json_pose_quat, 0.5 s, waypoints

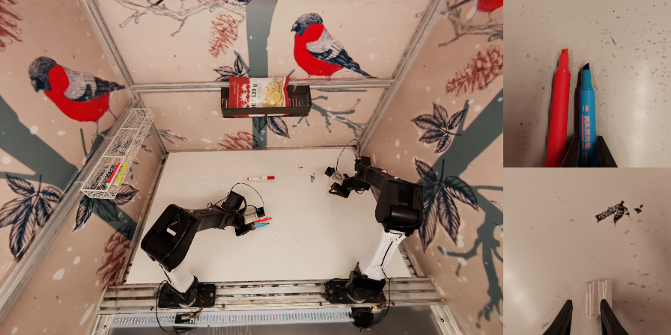R 429 -333 37, 32 39 -86, 81 -58 4, 28. L 260 65 14, 11 -57 -81, -98 -20 0, 14. Camera -116 63 881, 64 0 -77, -2 -100 -1
{"right": {"position": [0.429, -0.333, 0.037], "rotation": [0.102, -0.857, -0.444, -0.242], "gripper": 0.028}, "left": {"position": [0.260, 0.065, 0.014], "rotation": [0.195, 0.737, -0.603, 0.234], "gripper": 0.014}}

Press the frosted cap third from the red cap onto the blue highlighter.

{"right": {"position": [0.425, -0.332, 0.015], "rotation": [0.121, -0.862, -0.439, -0.223]}, "left": {"position": [0.266, 0.061, 0.045], "rotation": [0.186, 0.724, -0.605, 0.275], "gripper": 0.000}}
